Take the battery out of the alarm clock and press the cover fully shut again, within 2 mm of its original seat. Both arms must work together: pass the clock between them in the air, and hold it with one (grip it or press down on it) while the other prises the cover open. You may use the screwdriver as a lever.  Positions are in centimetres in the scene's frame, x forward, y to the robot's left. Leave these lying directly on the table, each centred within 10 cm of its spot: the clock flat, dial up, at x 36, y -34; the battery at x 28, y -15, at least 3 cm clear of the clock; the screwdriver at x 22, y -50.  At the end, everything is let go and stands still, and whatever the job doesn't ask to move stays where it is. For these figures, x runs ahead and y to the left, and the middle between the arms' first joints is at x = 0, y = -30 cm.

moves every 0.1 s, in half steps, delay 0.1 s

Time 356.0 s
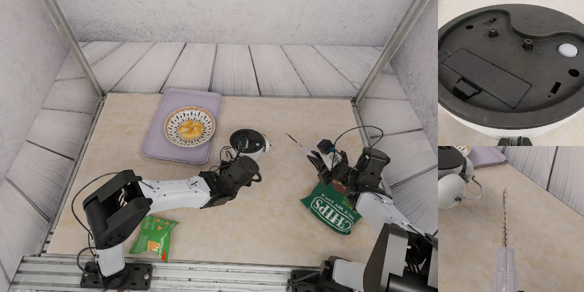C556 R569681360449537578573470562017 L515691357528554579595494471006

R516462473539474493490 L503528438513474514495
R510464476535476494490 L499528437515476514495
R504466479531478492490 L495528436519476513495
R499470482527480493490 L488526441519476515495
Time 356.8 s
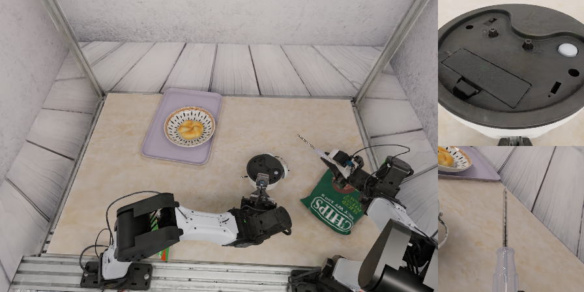C556 R575677356444526579565455561017 L528701334524546586597495476006

R487486494508490501490 L458552505515482514495
R487486494509490503490 L455540512515484514495
R487486494509490503490 L453536510515486514495
R487486494507490503490 L449544509513486518495
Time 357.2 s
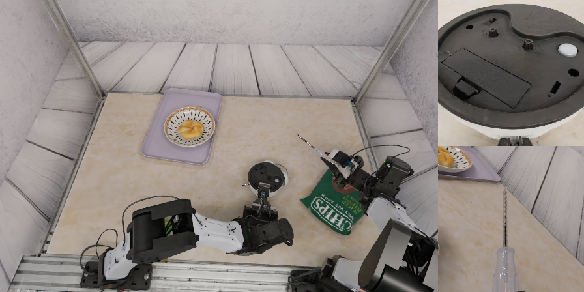C556 R575677356444525579565454561017 L529706333524544587597492477006

R489488494507492503490 L444556508510486523495
R489486494507492503490 L442548506508486525495
R489486494507492503490 L442544506510488525495
R489486496507492503490 L444538506510488523495
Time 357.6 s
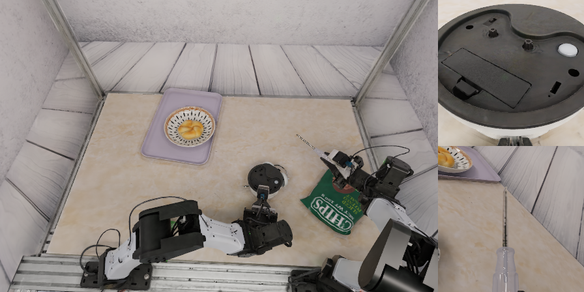C556 R575677356444525579565454561017 L530710334524543587597491478006

R489486496507492503490 L444542506510488525495
R489486494507492503490 L442544506509488527495
R489488494507492503490 L442546506509488527495
R489488494505492503490 L442542504510488525495
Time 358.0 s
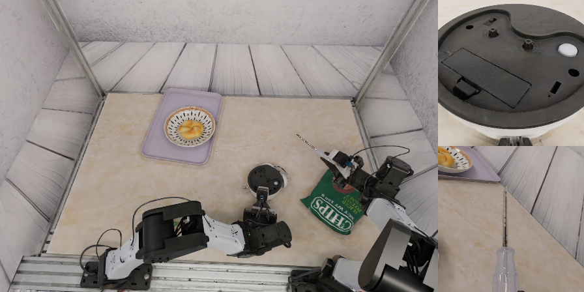C556 R575677356444525579565453560017 L530713334524543587597491478006

R489486494505492503490 L442538504510488525495
R489486496507492503490 L442532504510488525495
R489486496507492503490 L440530506509488527495
R489486496507492503490 L440530506509488527495
